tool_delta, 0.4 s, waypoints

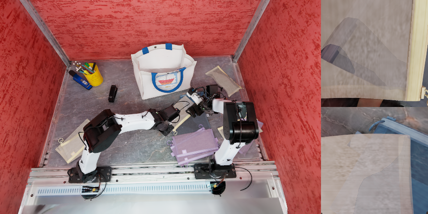R 185 914 481, -44 82 37, 72 8 69, 91. L 27 919 351, 22 95 20, 70 -1 -72, 45. Camera 934, -1 88 47, 100 1 0

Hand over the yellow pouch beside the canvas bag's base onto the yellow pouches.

R487476501502497502501 L496500508501499501501
